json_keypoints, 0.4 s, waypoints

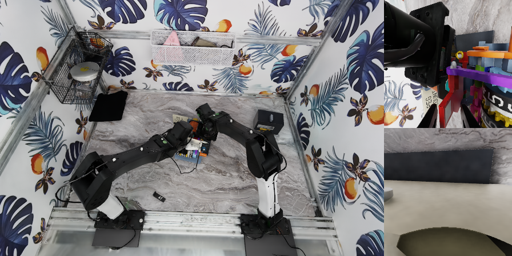R 399 -42 65, 27 17 -95, -19 -96 -23, 18. L 334 29 154, 64 -33 -69, -69 16 -71, 28. Camera -144 17 936, 56 0 -83, 3 -100 2
{"right": {"points": [367.0, -62.2, 178.7, 402.6, -23.5, 69.2, 395.5, -59.6, 60.7]}, "left": {"points": [257.0, 68.2, 237.6, 317.4, 32.7, 137.3, 350.3, 24.9, 171.3]}}

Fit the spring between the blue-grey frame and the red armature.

{"right": {"points": [371.1, -65.1, 193.3, 406.5, -27.1, 83.8, 400.1, -59.2, 75.8]}, "left": {"points": [256.9, 68.0, 237.6, 317.2, 32.6, 137.2, 350.4, 24.8, 171.5]}}
